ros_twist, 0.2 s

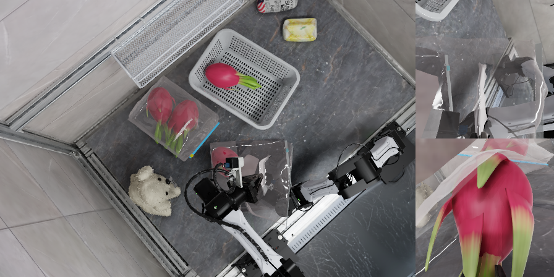R 243 181 38, 94 31 -14, 23 -89 -39, 18. L 226 156 225, -6 -90 -44, -46 -36 81, 2. Camera 305 304 1351, 11 -9 -99, -65 -76 0

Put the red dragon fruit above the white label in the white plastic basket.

right_twist: {linear: {x: -0.015, y: -0.022, z: 0.009}, angular: {x: -0.01, y: 0.03, z: -0.05}}
right_gripper: {position: 0.011}
left_twist: {linear: {x: 0.000, y: 0.002, z: -0.002}, angular: {x: 0.00, y: 0.00, z: 0.00}}
left_gripper: {position: 0.000}
